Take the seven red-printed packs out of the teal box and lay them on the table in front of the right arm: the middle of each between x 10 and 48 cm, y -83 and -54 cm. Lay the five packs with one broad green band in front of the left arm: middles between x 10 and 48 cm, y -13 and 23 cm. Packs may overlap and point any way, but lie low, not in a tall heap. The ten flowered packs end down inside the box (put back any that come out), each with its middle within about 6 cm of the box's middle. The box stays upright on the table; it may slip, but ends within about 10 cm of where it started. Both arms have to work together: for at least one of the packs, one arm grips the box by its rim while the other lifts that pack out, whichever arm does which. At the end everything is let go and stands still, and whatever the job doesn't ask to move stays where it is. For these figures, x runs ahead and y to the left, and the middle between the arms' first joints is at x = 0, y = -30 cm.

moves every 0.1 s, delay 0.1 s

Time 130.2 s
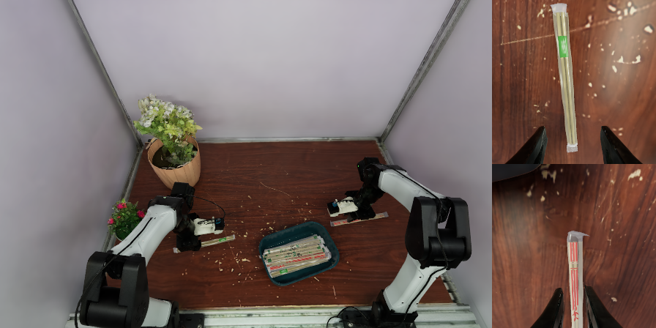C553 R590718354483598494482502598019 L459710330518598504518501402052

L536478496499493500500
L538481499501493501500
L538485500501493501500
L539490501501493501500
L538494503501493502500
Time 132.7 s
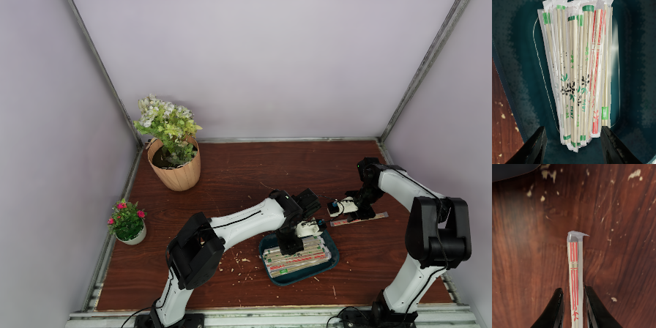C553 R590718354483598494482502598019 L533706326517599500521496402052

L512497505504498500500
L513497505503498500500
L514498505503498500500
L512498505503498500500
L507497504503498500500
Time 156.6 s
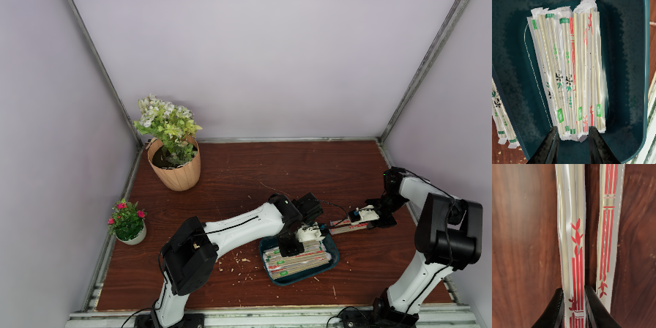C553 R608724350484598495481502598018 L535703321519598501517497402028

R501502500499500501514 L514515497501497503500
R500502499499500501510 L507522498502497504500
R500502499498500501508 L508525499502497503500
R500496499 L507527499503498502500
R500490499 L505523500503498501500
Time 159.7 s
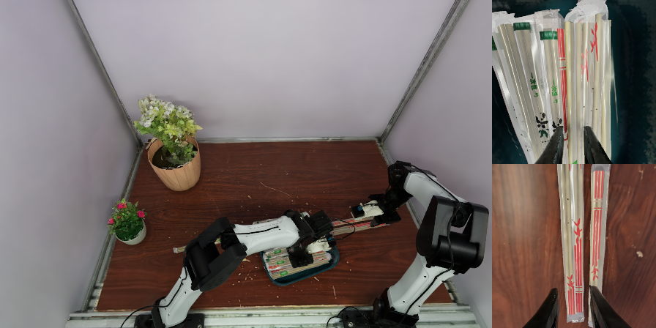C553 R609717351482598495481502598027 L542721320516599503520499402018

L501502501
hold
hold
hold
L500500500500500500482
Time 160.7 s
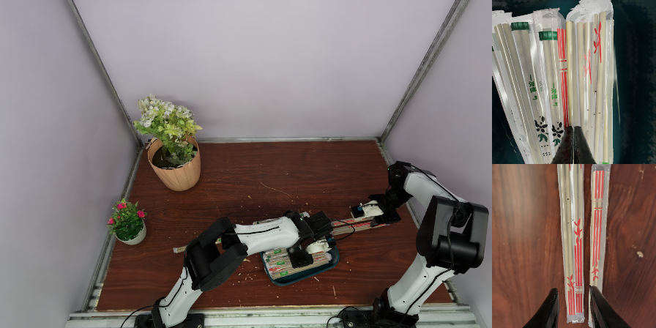C553 R609718351482598495481502598027 L542721320517599503520500402000

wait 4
L500493500
L500486500
L500486500
L502486501
L504486502
L505487502
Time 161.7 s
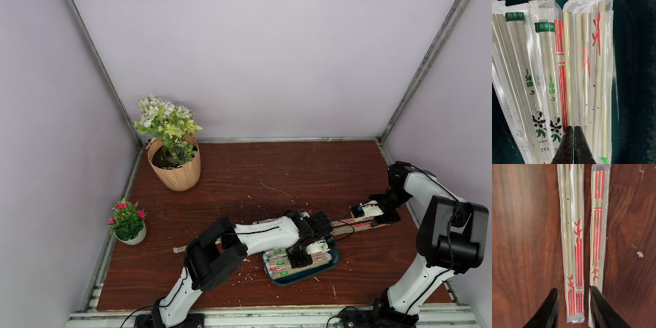C553 R609718351482598495481502598027 L541721320515599502520499402000

L505489502
L503492501
L501493501
L501494501
L502494501
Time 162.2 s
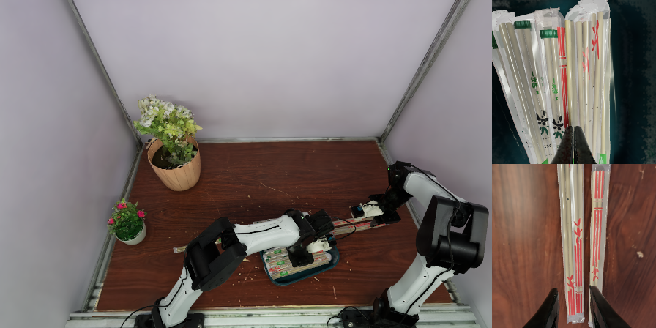C553 R609718351482598495481502598027 L541720320515599502520499402000

L502494501
L502495501
L501496500
hold
hold
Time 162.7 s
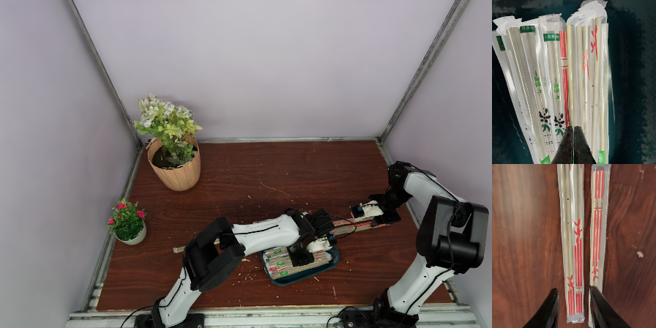C553 R609718351482598495481502598027 L542718320516599503520499402000

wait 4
L500494500
L500487500
L494488499505498501524
L488490498511497502524
L482495497516495504517
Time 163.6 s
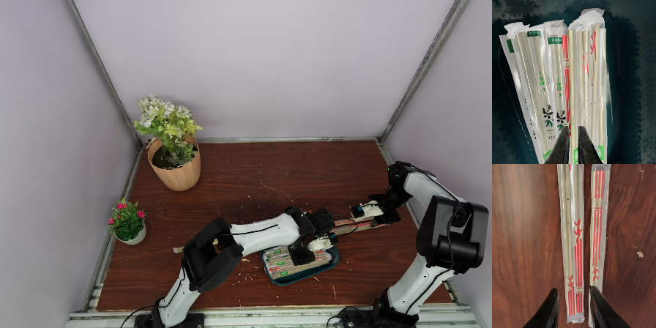C553 R609718351482598495481502598027 L542715320517598505521502402015

L479502498519494505500
L480505502519493505500
L482505506519493504500
L485503509517493503500
L491504509512494502500
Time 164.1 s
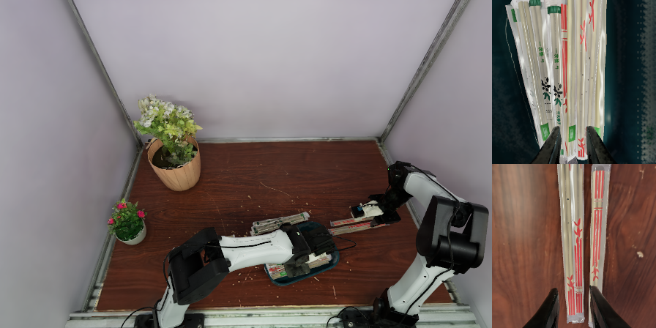C553 R609718351482598495481502598027 L535714316511596524523521405023

L495508509508496501500
L496511508505497501500
L495515505503498502500
L495514504502498502500
L495512503502499502500
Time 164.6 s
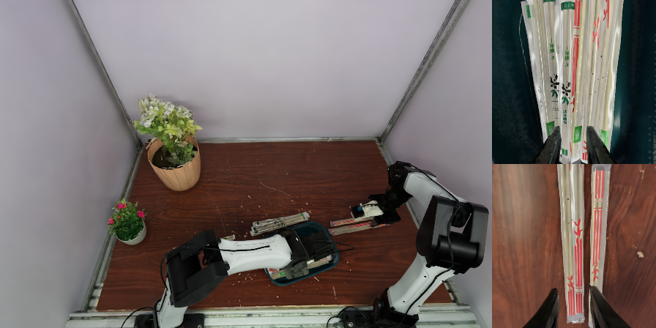C553 R609718351482598495481502598027 L535715317511594531526528408023

L495512503502499502500
L494511503501499503500
L495510503501499503500
L495509503501499503500
L495509502501499503500
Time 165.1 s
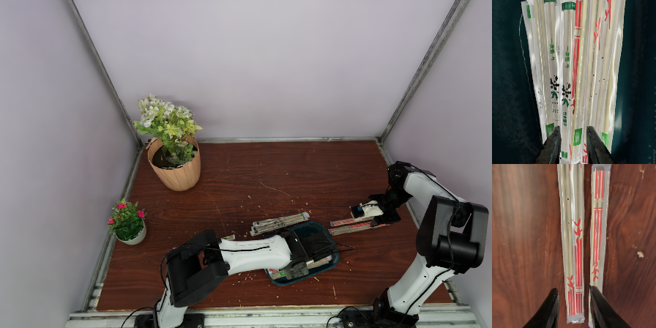C553 R609718351482598495481502598027 L535715318511594532527528408023

L495509502
L496508501
L498507501
L498505500
L499503500
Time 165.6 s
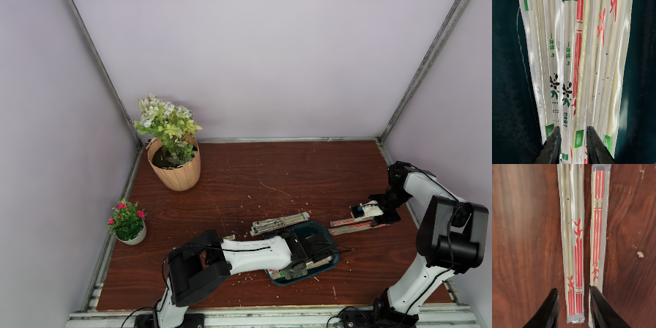C553 R609718351482598495481502598027 L534717318509594533527530408023

hold
hold
hold
L500502499500500500489
L500505500500500500489
L500507500500500500494
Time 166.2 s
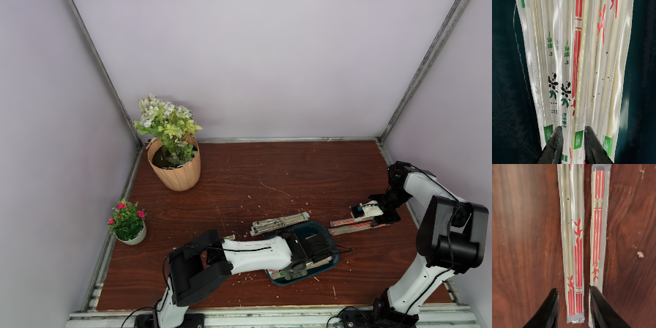C553 R609718351482598495481502598027 L534718318509594533527529408016

L500508500
L500508500
L501507500
L501507500
L501507500
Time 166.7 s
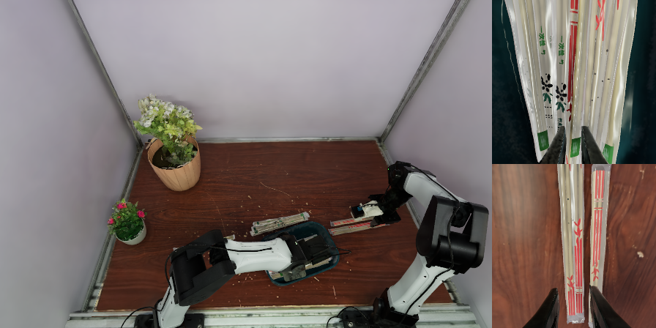C553 R609718351482598495481502598027 L533721318508594533526529408013

L501505500
L501504500
L500503499
hold
hold
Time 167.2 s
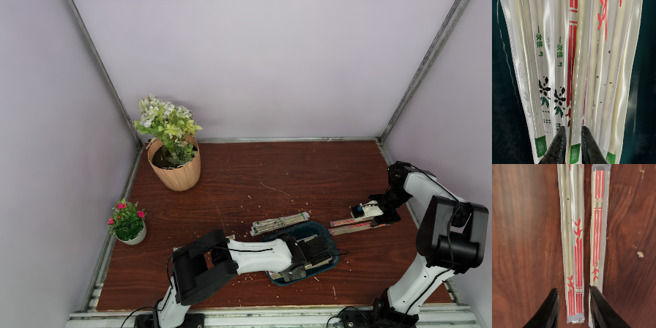C553 R609718351482598495481502598027 L534722318508594533527530408013

hold
hold
hold
hold
hold
L500500499499500500487
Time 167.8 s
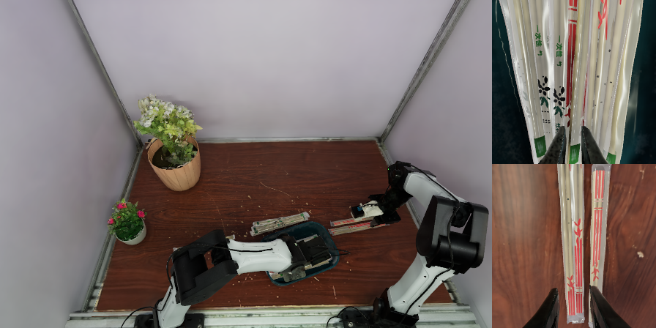C553 R609718351482598495481502598027 L533722318508594533527530408013

L500500499499500500487
L500500499499500500493
L500500499500500500493
L500500499500500500493
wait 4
L499486500
L500472500
L500459500
L502446501
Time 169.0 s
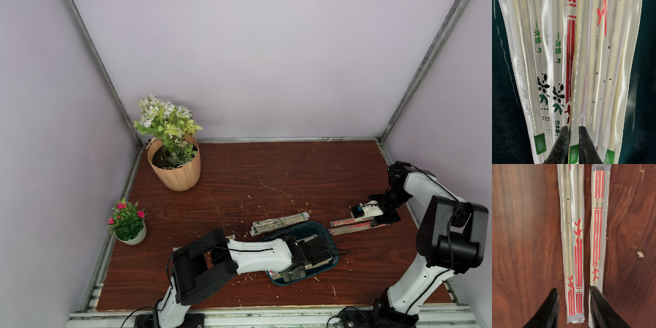C553 R609718351482598495481502598027 L533721318506595532526529408008

L503439502501500497493
L503437501501500497493
L486454502499500497493
L470471503498501498493
L457484503496502499493
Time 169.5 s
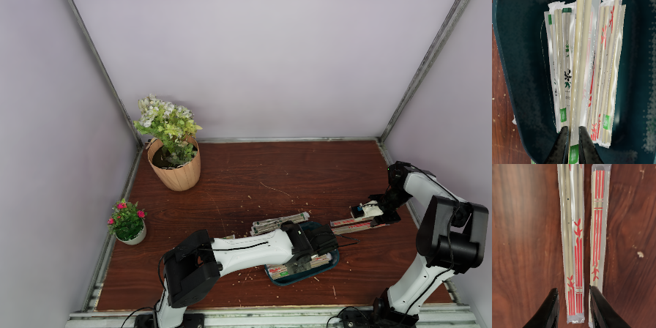C553 R609718351482598495481502598027 L533705318508594532527529408008

L454489506496502499493
L458490506496503498493
L462490505496504496493
L465490505497505495493
L466490506497505495493
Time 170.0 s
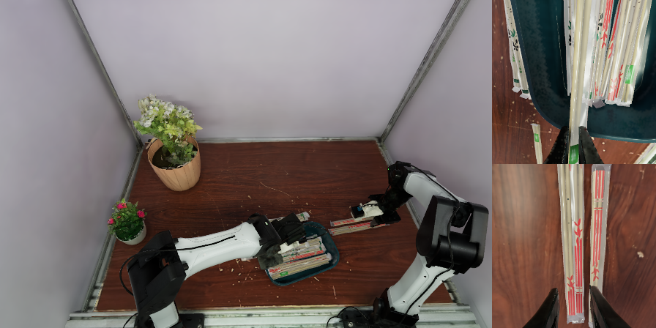C553 R609718351482598495481502598027 L513704320506597525529522407008

L466491506498506495493
L466491506497506495493
R499485500500500500519 L465492506497506495493
R498471499500500500519 L466492505497506495493
R489461495500500500511 L464494504497507496493
